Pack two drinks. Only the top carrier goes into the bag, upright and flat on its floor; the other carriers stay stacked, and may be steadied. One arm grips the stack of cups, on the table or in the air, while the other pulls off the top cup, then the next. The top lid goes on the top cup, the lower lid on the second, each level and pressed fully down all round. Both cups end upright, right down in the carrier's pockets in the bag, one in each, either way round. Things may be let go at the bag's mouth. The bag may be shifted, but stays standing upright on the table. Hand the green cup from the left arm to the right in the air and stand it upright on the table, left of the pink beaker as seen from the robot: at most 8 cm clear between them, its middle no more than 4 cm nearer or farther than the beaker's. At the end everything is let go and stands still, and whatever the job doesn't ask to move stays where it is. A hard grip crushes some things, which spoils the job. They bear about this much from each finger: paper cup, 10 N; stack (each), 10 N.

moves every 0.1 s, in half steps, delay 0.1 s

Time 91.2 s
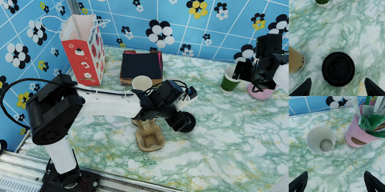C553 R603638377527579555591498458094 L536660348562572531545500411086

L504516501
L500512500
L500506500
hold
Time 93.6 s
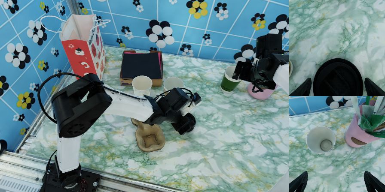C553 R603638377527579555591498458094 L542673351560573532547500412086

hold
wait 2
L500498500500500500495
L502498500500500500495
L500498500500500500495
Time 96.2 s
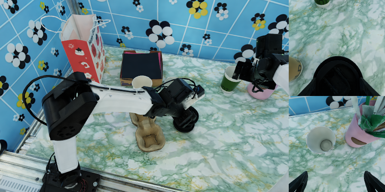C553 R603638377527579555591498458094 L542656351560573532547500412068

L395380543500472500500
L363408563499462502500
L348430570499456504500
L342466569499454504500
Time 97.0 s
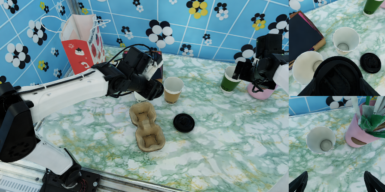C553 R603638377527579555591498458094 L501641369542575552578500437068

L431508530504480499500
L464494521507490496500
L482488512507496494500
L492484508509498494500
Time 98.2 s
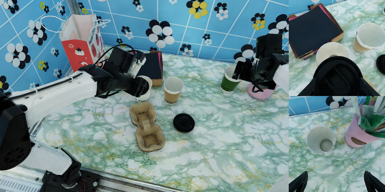C553 R603638377527579555591498458094 L492642373538573557583500444068

hold
hold
L505504511
L510506524
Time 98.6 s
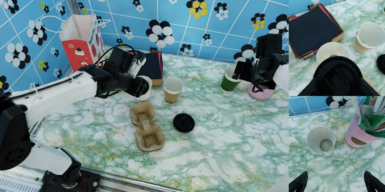C553 R603638377527579555591498458094 L492642373538573557583501444068

L516508542
L523508554
L526502560
L528498561
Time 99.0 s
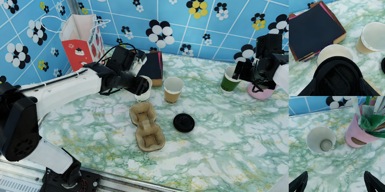C553 R603638377527579555591498458094 L493645379536575556583501445068

L525504546
L520512532
L514510517
L511504512
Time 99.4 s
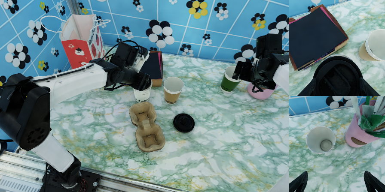C553 R603638377527579555591498458094 L495646384537574557583501444068

L508506508
L508508506
L508508506
L505508505
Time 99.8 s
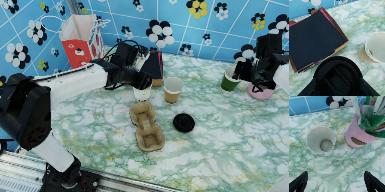C553 R603638377527579555591498458094 L496646384538573557583501444068

L505508505
L505500505
L503496505
L503492503
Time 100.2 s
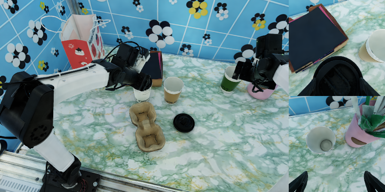C553 R603638377527579555591498458094 L496648385537574556583501444068

L503492503
L502494501
hold
hold
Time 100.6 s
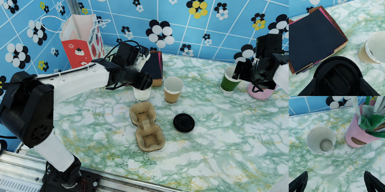C553 R603638377527579555591498458094 L496647385538573556583501444068

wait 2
L500506500
L500512498
L498520499
L497530497
L494540493
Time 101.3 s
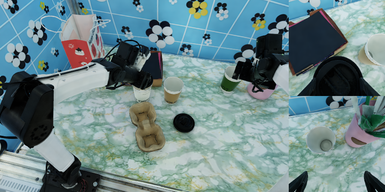C553 R603638377527579555591498458094 L497646386539572558583501444068

L491548490495498503500
L491546488493498504500
L491540488493498506500
L491532490495500503500
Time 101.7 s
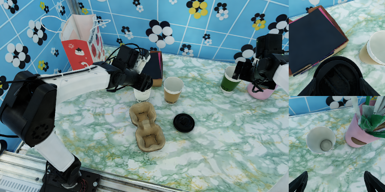C553 R603638377527579555591498458094 L497650386538572557583501444068

L491528490495500503500
L491528490495500503500
L491528488493498504500
L491528488493498504500
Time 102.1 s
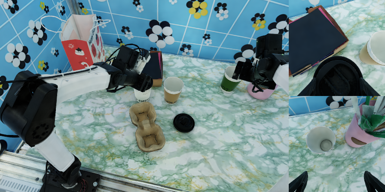C553 R603638377527579555591498458094 L497650386539572558583501444068

L491528488493498506500
L491526490495500505500
L491524490493500506500
L491522490493500506500
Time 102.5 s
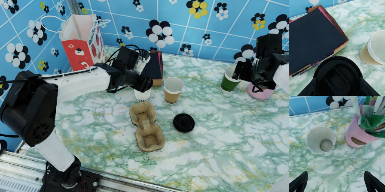C553 R603638377527579555591498458094 L497652385539572557583501444068

L494512493495500503500
L494512493495500503500
L494512493495500503500
L494512493495500503500
L494512493495500503500
L494512493
L494512493
L494512493
L494512493
L495510495
L495510495
L497508495
L497510495
L497508495
L497508495
L497508495
L497508495
L497508495
L497508495
L497508495
L497508495
L500494502502500500500
L506482507507500496500
L512464516513500493500
L518448523518500488500
L521424528523500484500
L524400533527500482500
L521358528527500482500
L518318525528500481500
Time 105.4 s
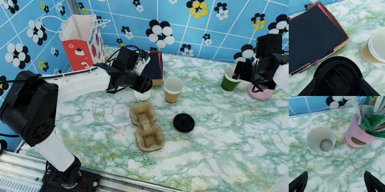C553 R603638377527579555591498458094 L496651384537575555583500444068

L506278525532498478500
L493248524537494475500
L453248519539484475500
L419260515538476477500
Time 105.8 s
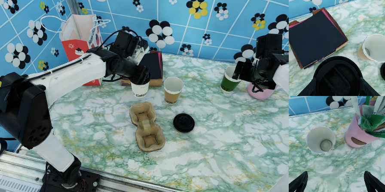C553 R603638377527579555591498458094 L493632384535576555584500446068

L393280508536468479500
L385290508535466482500
L382292507535464484500
L380292505538464485500
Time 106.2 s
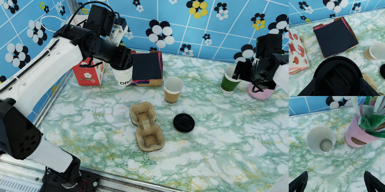C553 R603638377527579555591498458094 L473613384525576560592500462068

L377292502538466487500
L376298496539466489500
L386312496537470491500
L399334499534474494500
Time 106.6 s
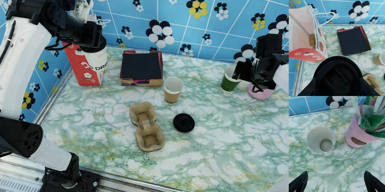C553 R603638377527579555591498458094 L450591383511573568599501484068

L431368504530484497500
L456388504530492497500
L486408503532500497500
L499412506536504498500
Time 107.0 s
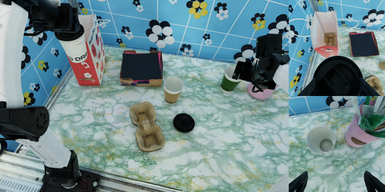C553 R603638377527579555591498458094 L439584381503575566600500495068

L507414513540506497500
L508408519545506498500
L507404523547506497500
L507404523547504497500
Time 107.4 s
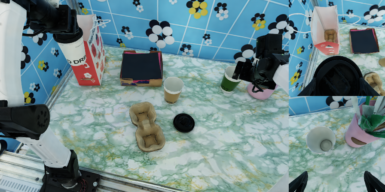C553 R603638377527579555591498458094 L439585380504577564600500494068

L505406523547504497500
L505416523543502498500
L503430524536502498500
L502446528529500500500
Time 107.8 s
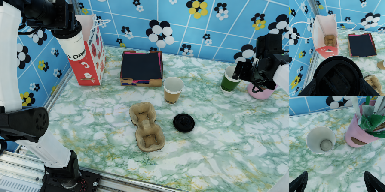C553 R603638377527579555591498458094 L440578379505569572600500492068

L503466530520500499500
L502480528514500499500
L501488522508500500500
L502496516
